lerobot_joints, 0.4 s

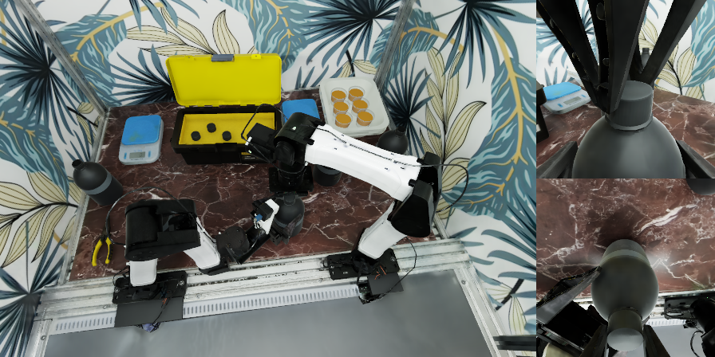R joints 54 86 85 -88 2 58, 151 -105 200, 1 -1 -100, -7 -100 1, 29. L joints -82 112 27 89 -29 2, 145 -96 136, 61 -79 3, -79 -61 1, 82. Camera -181 -28 852, 51 -4 -86, -10 -99 -2
{"right_j1.pos": 53.7, "right_j2.pos": 85.9, "right_j3.pos": 85.0, "right_j4.pos": -88.4, "right_j5.pos": 2.0, "right_j6.pos": 58.2, "right_grip.pos": 33, "left_j1.pos": -81.9, "left_j2.pos": 111.9, "left_j3.pos": 26.6, "left_j4.pos": 88.5, "left_j5.pos": -29.3, "left_j6.pos": 2.2, "left_grip.pos": 91}

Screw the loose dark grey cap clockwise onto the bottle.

{"right_j1.pos": 53.6, "right_j2.pos": 86.3, "right_j3.pos": 83.4, "right_j4.pos": -86.8, "right_j5.pos": 1.6, "right_j6.pos": 61.0, "right_grip.pos": 25, "left_j1.pos": -81.9, "left_j2.pos": 111.9, "left_j3.pos": 26.7, "left_j4.pos": 88.5, "left_j5.pos": -29.3, "left_j6.pos": 2.2, "left_grip.pos": 86}
